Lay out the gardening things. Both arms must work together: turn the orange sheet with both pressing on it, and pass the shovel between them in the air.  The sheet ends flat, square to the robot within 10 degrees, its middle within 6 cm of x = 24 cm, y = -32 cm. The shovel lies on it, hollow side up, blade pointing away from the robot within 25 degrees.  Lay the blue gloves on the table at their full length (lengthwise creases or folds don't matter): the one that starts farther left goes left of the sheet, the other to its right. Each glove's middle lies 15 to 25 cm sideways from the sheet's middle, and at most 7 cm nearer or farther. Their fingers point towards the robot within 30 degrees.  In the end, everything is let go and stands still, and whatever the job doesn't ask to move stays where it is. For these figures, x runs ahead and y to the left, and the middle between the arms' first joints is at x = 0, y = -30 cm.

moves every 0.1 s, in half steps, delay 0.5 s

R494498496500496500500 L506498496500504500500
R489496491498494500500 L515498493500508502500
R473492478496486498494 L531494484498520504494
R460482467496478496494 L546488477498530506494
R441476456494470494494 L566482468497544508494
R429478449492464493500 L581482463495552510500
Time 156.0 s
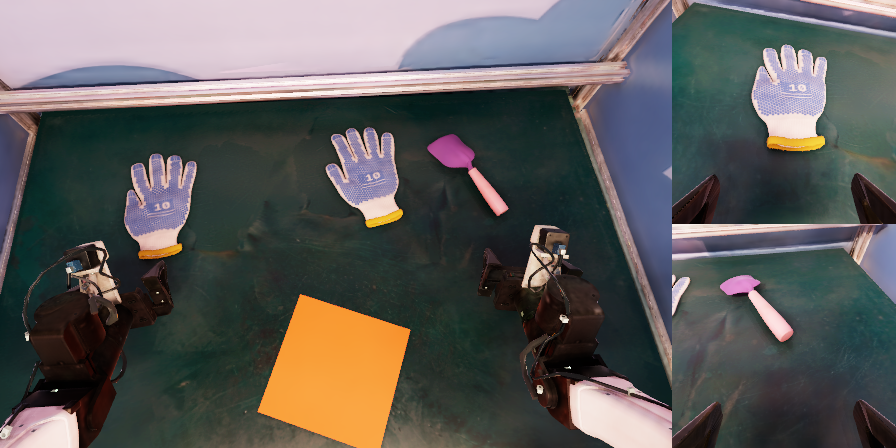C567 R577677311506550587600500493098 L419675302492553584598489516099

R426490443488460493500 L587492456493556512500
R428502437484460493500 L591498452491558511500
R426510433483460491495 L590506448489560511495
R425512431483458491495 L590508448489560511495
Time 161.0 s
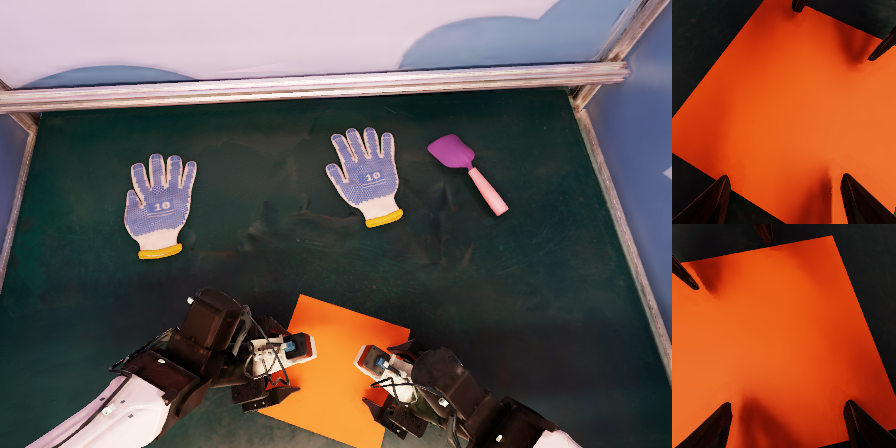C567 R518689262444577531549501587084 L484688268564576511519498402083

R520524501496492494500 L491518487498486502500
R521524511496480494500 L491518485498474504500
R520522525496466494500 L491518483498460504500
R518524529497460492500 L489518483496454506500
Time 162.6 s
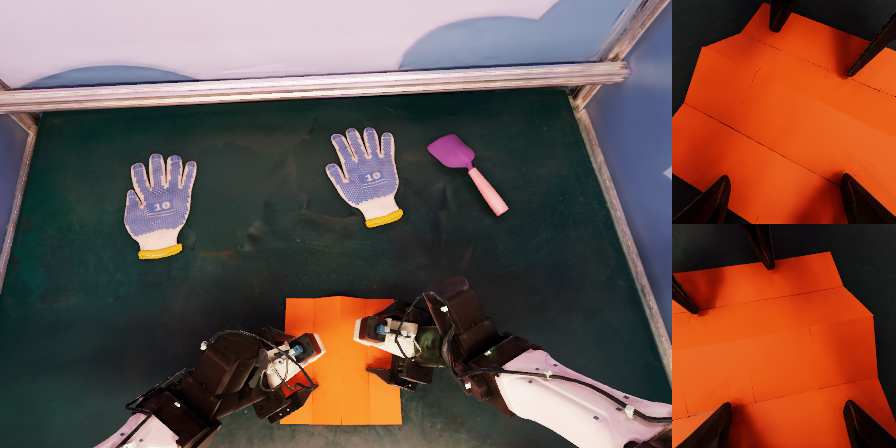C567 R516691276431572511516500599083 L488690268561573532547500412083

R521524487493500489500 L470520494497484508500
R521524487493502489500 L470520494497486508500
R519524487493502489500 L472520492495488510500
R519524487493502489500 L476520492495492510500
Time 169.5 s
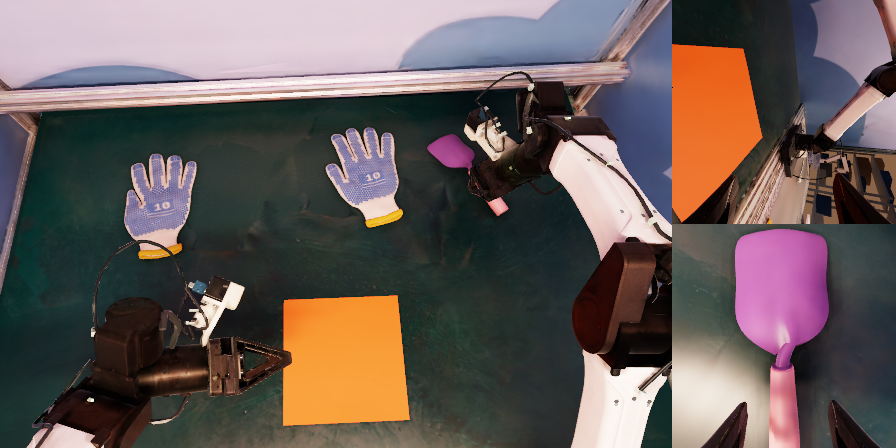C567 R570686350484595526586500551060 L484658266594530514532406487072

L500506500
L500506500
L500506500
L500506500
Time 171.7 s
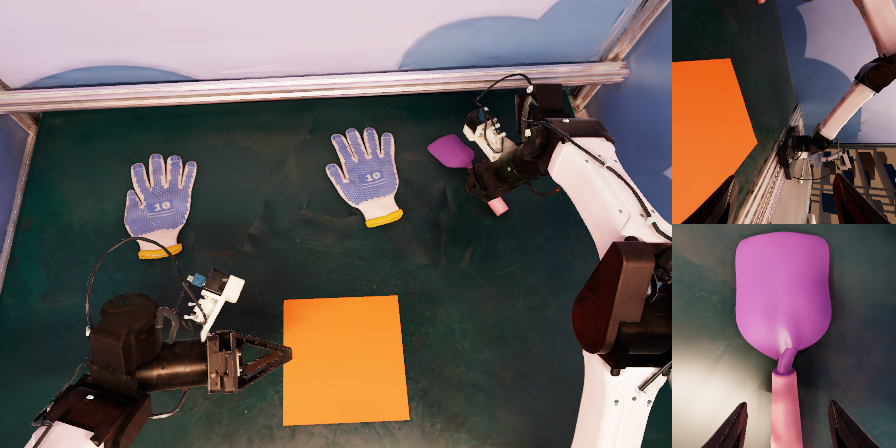C567 R570688350483595526586502550060 L484655268595527514529406481072

R498516500500496500460
R498516500500496500478
R498516500500498500479
R500514500500498500479
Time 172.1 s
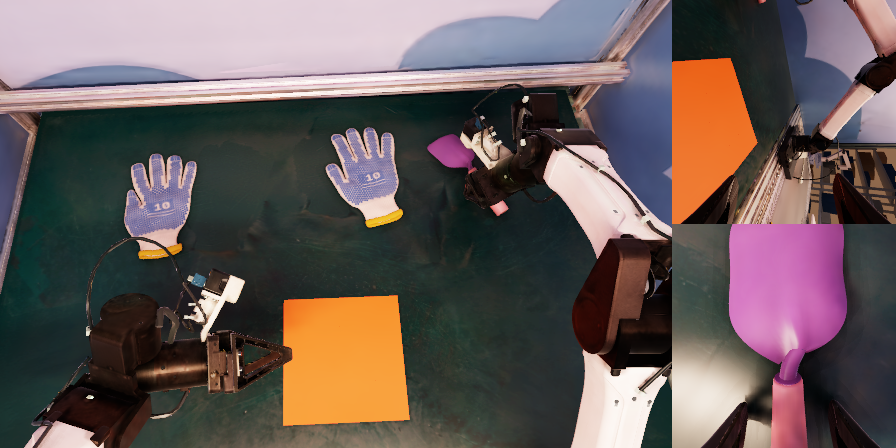C567 R570691350483595527586501551051 L484655268595527514529406481072

R500514500500498500479
R500506498
R498498498 L500498500498500500500
R489480491498500506490 L500496500496498498500
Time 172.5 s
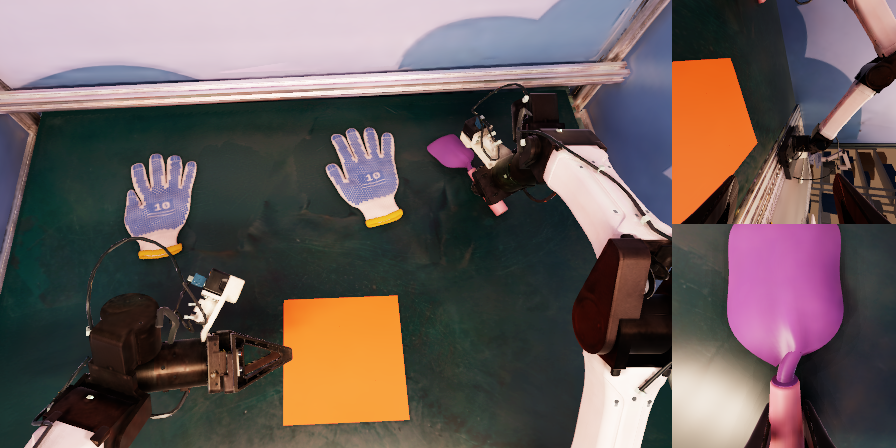C567 R570691350483595527586501552021 L484655268595527514529406481072

R481464483495502512490 L498494500494498496500
R464446466490506523490 L498492500494498494500
R449430450488508533490 L500490500496498494500
R453428457492510530490 L500490500498500494500
R445424456492512534490 L498490498499500492500
R437426454491512538490 L498490498499500492500
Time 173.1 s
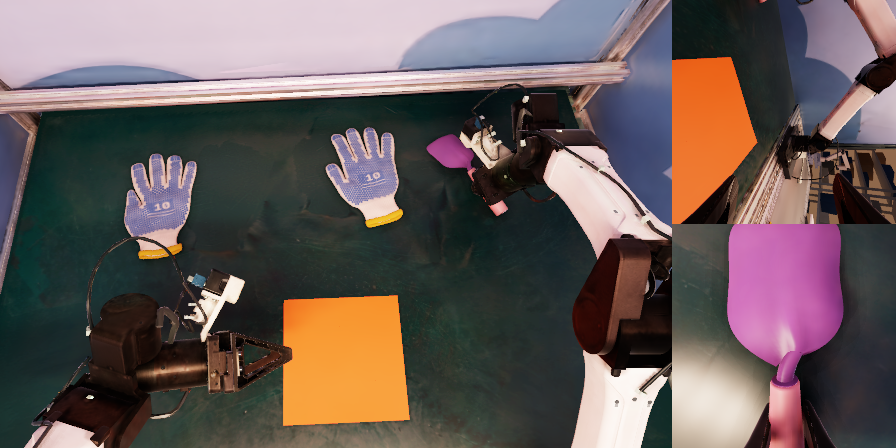C567 R569691350482595527585501552021 L484655268595527514529406483072

R437438452489512537490 L498490496499500492500
R431436447489512539490 L498492494497500492500
R427432449489512543490 L499492492497502490500
R435434457491512540490 L497492492497502490500
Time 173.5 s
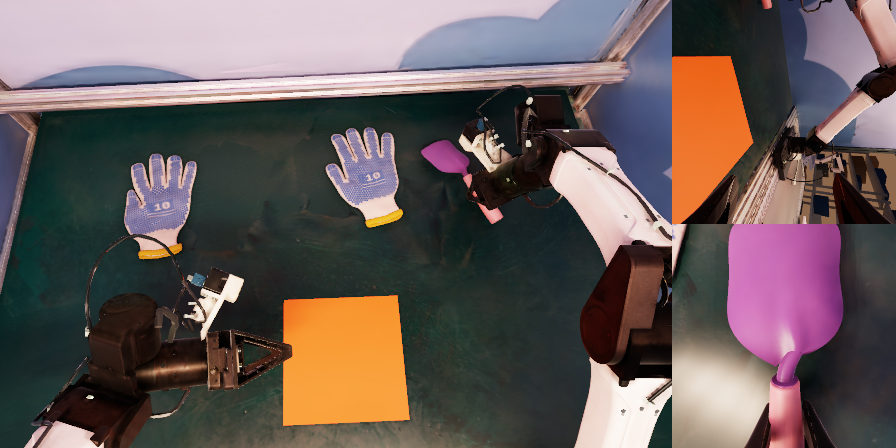C567 R565687344472593522586514550021 L484654268595526515528405487072

R430428461493512542490 L497490492499502490500
R429426459493514544490 L499490492497502490500
R432432461493512540490 L499492492497502492500
R429430459493512544490 L499490492497502492500
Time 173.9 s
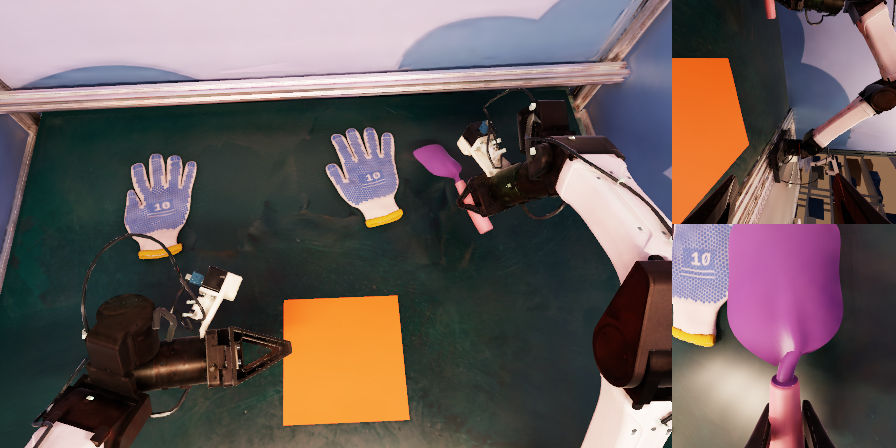C567 R557681336458589519585530544021 L484653269596525516526404490072

R427428459493512546490 L499492492497502492500
R434434461493510542490 L497492490499502492500
R430434461493510544490 L497492490499502490500
R427436459493512546490 L497492492497502490500
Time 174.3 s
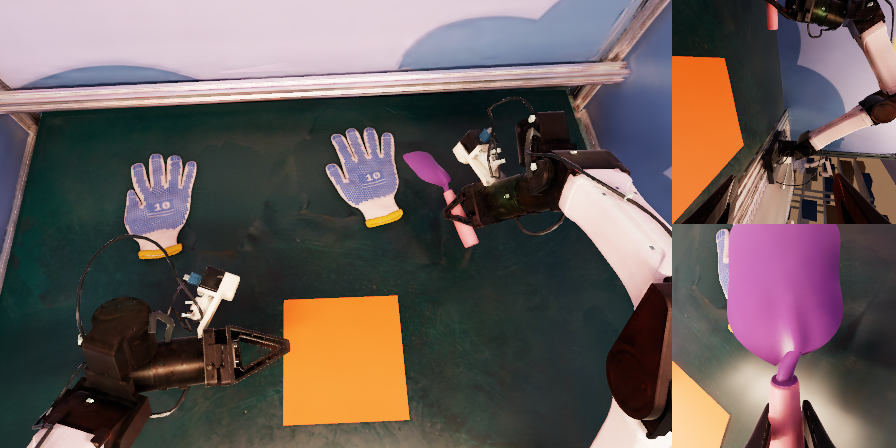C567 R549675328445582516580547536021 L484652269596522516524403492072

R432442461493510542490 L499490492499504492500
R428442461493510544490 L499490492499504492500
R426440465497512548490 L499492492497502492500
R432446467497510544490 L499492492499502492500
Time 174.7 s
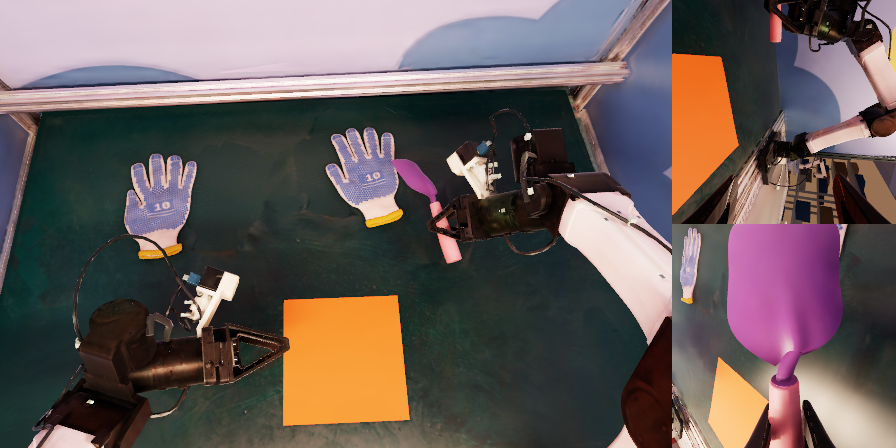C567 R540669320433572516573562529021 L484652269596520517521402495072

R430440467497510546490 L497494492497502492500
R426434471499510548490 L497494492497502492500
R434438473499510544490 L497496492497502492500
R430434471499510546490 L497496492497502492500
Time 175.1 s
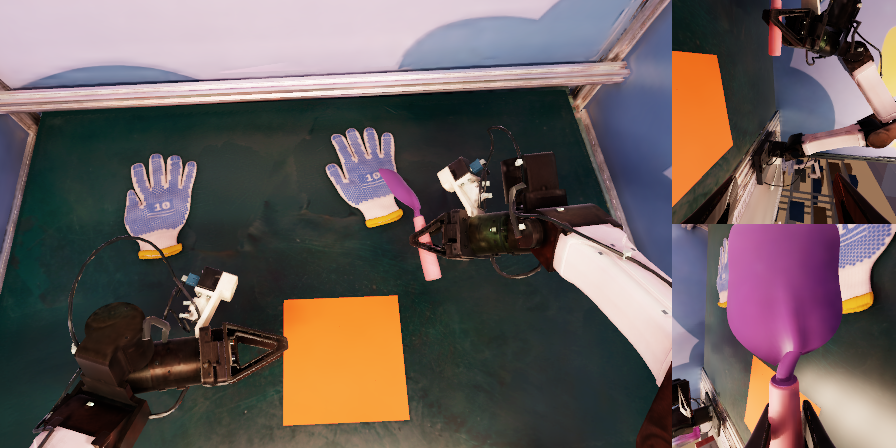C567 R531666311422561516563575520021 L484650269597518517519402497072

R430430473501512548490 L499498492497502492500
R437430476501510544490 L498498494498502494500
R434426475503512546490 L498498494
R433420477505514548490 L497498492
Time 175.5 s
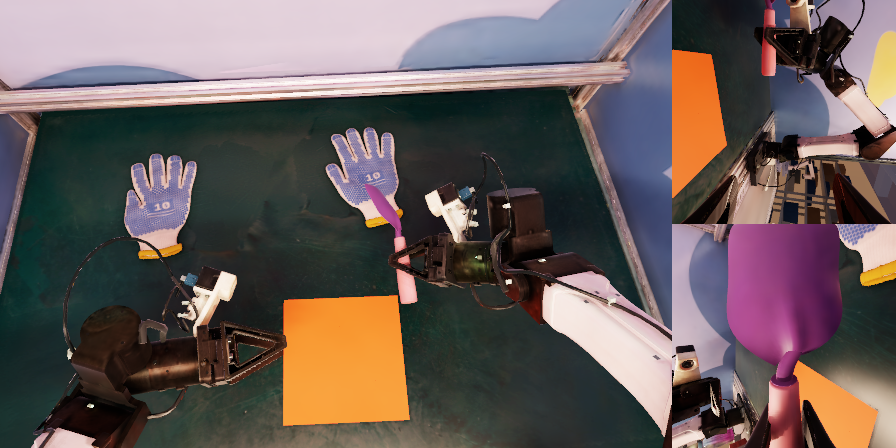C567 R522665302414548517550586511021 L484649269597515518516401500072

R439424480507516545490 L497500492500502496500
R441424484505518544490 L514502495
R443424490505520546490 L530504498
R460438501506518536490 L528506500
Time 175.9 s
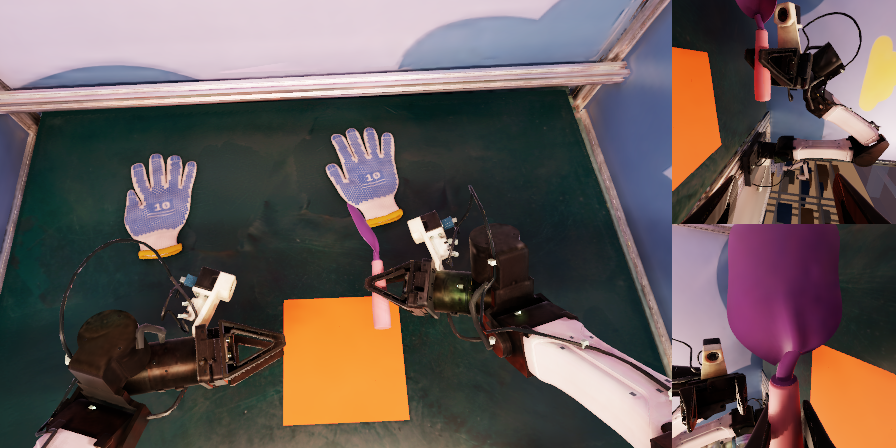C567 R512663293408534518535594502021 L484648269597513518513401502072

R475450508504518530490 L538504505
R489450519508518525490 L541498513506498496500
R491456519509516521490 L547496515506498496500
R489466513507512517490 L543490519508496497500
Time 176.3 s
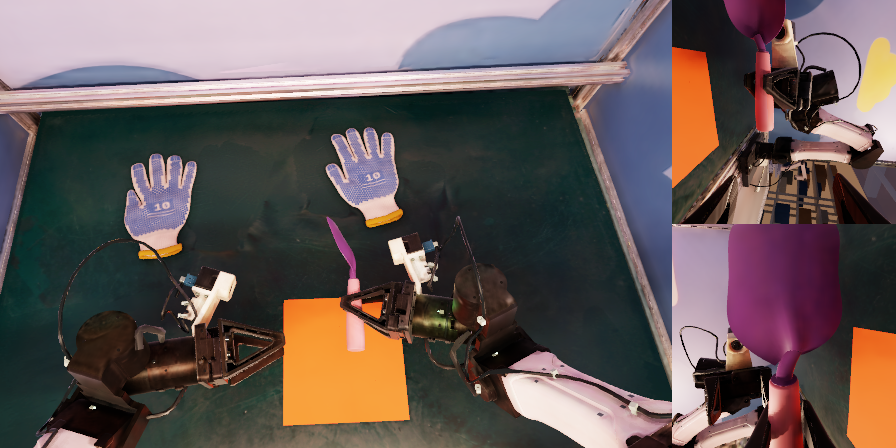C567 R502658285404519520519598497021 L485648269598513518512401503072

R489472511507510513490 L533482522512494497500
R493476512507508511490 L527482522512494495500
R495478514507508509490 L523484520510496497500
R497480514507508509490 L523488516508496497500
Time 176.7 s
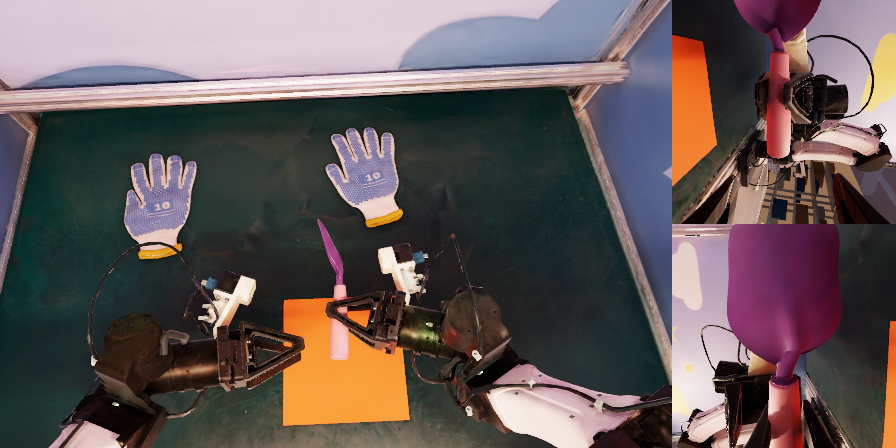C567 R498655282403509524508600495021 L491652268598514515513401506072

R497482514505508508490 L523484514508496497500
R497482514505506508490 L523486514508498497500
R497484512506506506490 L519488513508498497500
R497484508506504504490 L513486515508498495500
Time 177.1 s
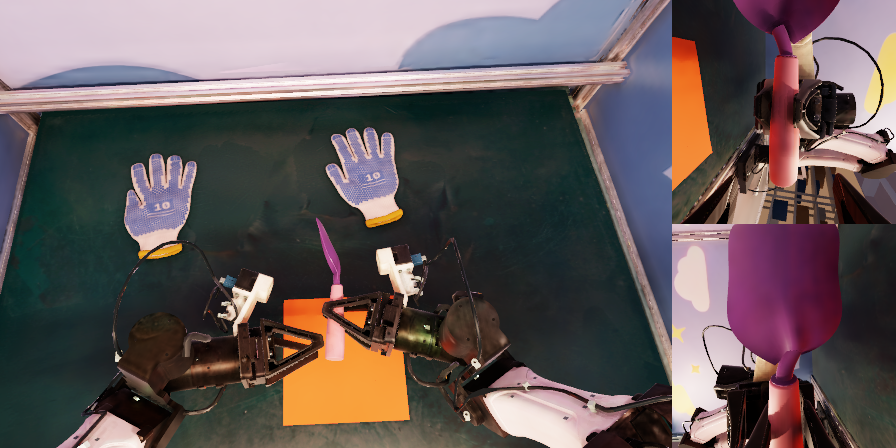C567 R497653282403506525505600495021 L496652269598514515513401506072

R498486506506502504490 L507486511508498495500
R498490504 L505484508508498495500
R498494504 L505482508510498495500
R498496502 L505484508510498497500
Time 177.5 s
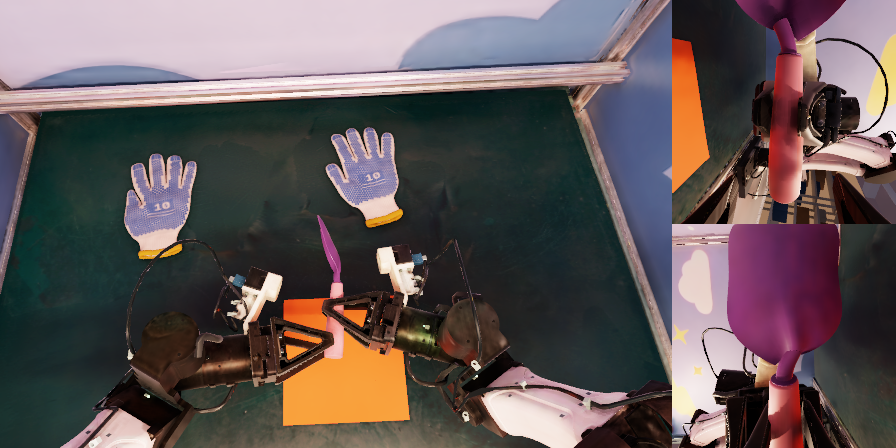C567 R497653283404505527504600495021 L499652270598514516514401506072

L506486506508498497500
L504490504
L502496502
hold
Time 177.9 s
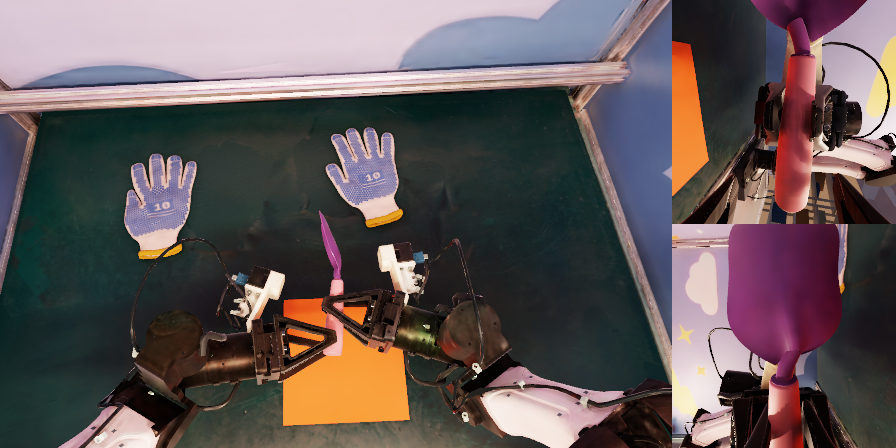C567 R497652283404502528502600497021 L500652271598514516513401506072

hold
hold
hold
L500500500500502500460
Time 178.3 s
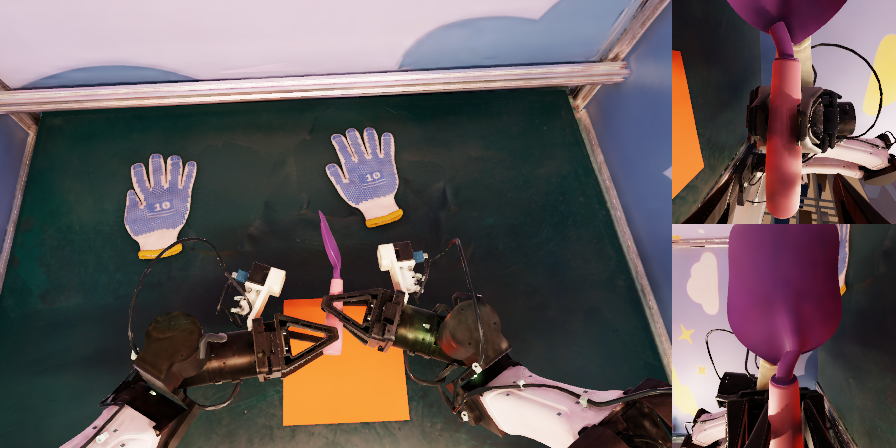C567 R497651284404502528501600498021 L500650271598512518512401502072

L500500500500502500460
L500500500500502500460
L498500498500502500467
L498498498500502500476
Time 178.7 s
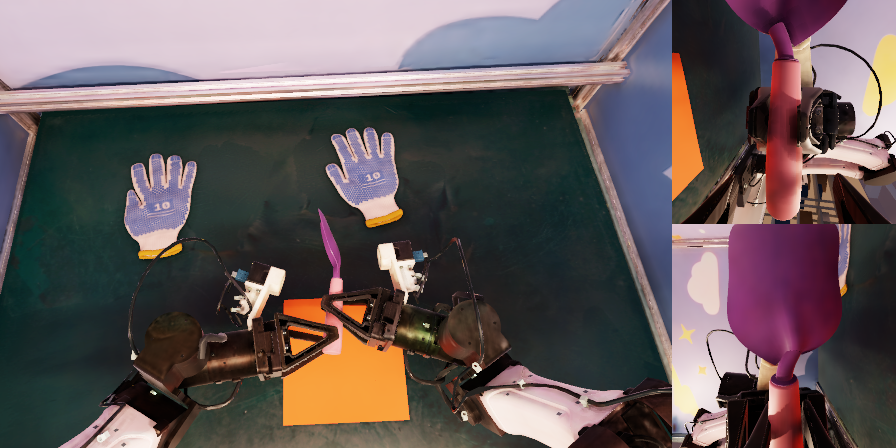C567 R497651284404502528501600498021 L500650272598512518511401502072

L500498496500502500477
L500500496500502500477
R500504500498500498529
R500504500498500498529
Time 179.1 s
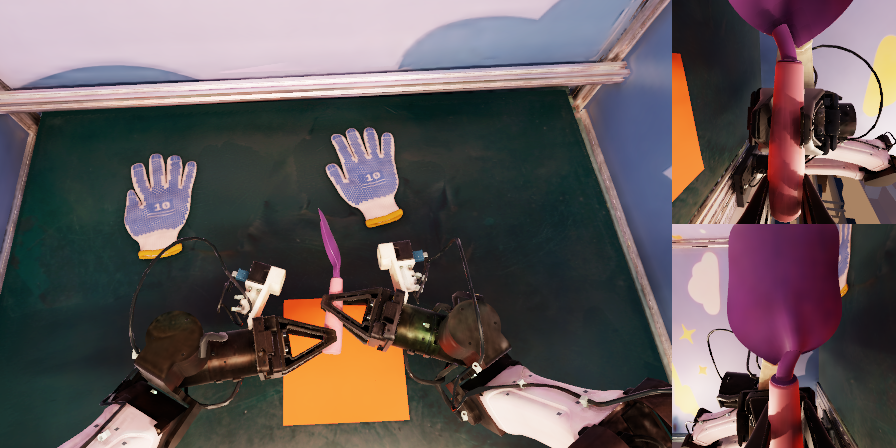C567 R497651284404501528501600498021 L500651272598512518512401502024

R500502500500500498524
hold
hold
hold
R512498497502500500508
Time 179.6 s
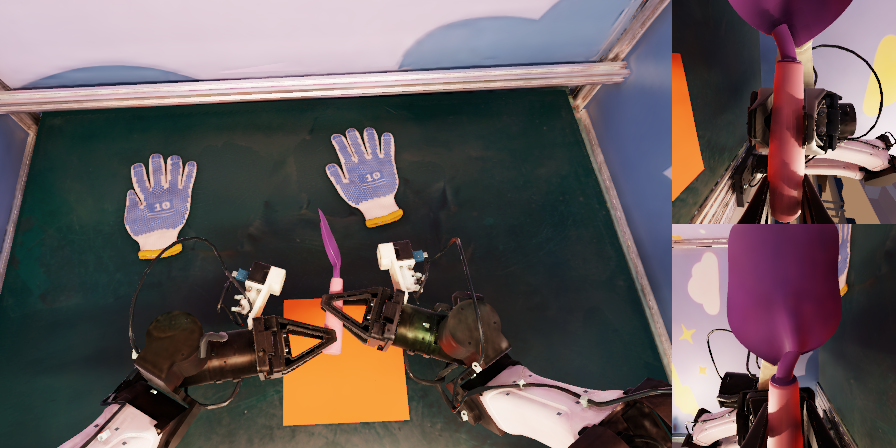C567 R497651284404502528501600498037 L500651272598512518511401502024

R520498493502500500508
R545498489502500500508 L500502498500498504490
R565500480 L500506496499498508490
R573502483508494497500 L503514492499498520490
